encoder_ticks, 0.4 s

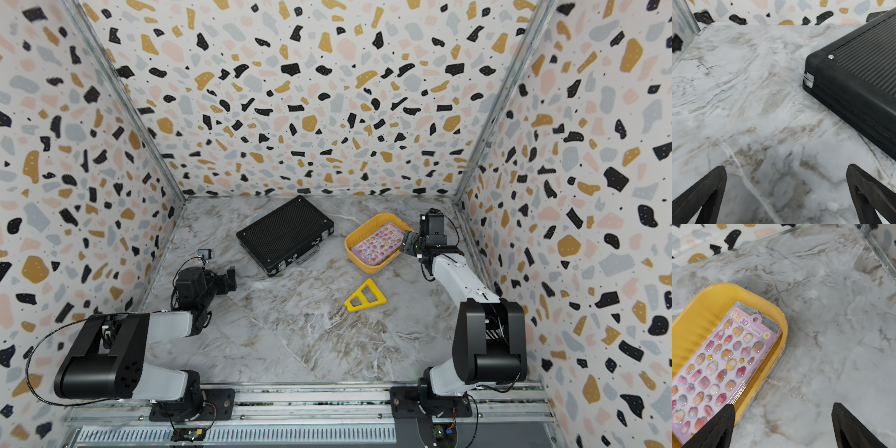R joints -1 87 57 -17 4 16, 413 -323 137, 68 -9 -73, -27 -95 -13, 68. L joints 1 83 17 40 0 0, 360 311 68, 89 4 -46, 4 -100 0, 92. Camera -123 -52 880, 64 -1 -77, -1 -100 1
2041,3040,2699,1850,2097,2235,68,2059,2994,2237,2497,2042,2046,92

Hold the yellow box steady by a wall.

1974,3335,3198,1315,1936,2488,40,2059,2994,2237,2497,2042,2046,92
